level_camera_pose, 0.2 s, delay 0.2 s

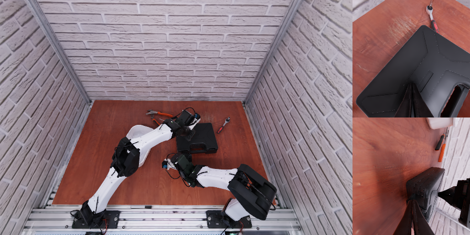R 49 850 390, -10 66 75, -1 -75 66, 0. L 99 824 535, 43 80 42, 70 0 -72, 0. Camera 901, 1 79 62, 100 -2 0
R512713348490566575499425566000 L525706384543580542570500428000

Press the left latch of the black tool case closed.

R514716348494568573497427568000 L522712381540582540570501428000
